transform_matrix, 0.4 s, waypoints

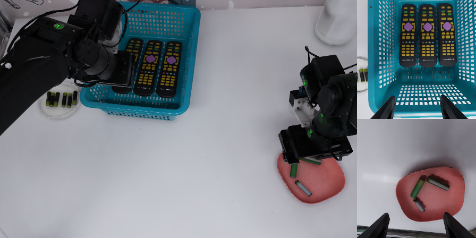R 265 -255 92, -1 0 -100, 18 -98 0, 72. L 422 156 166, 44 -4 -90, -10 -99 0, 57. Camera 10 -15 724, 47 4 -88, 3 -100 -3
right matrix: 0.983 0.183 -0.008 0.265 0.183 -0.983 0.002 -0.255 -0.008 -0.003 -1.000 0.092; gripper: 0.072
left matrix: 0.893 -0.100 0.438 0.422 -0.091 -0.995 -0.041 0.156 0.440 -0.003 -0.898 0.166; gripper: 0.057

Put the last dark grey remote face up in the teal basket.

done
